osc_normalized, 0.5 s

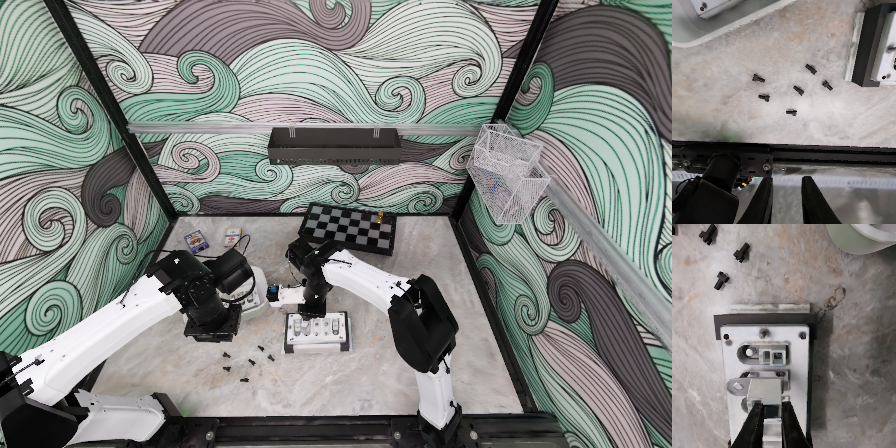R 255 7 111, -8 26 -96, 100 2 -7, 13. L 156 177 200, 0 1 -100, 4 -100 -1, 21. Camera -123 -65 854, 69 -1 -72, 0 -100 1

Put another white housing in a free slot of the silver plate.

[-0.002, 0.000, -0.023, 0.000, 0.011, -0.010, 1.00, 0.000, 0.000, 0.000, 0.000, 0.000, 0.000, 0.56]
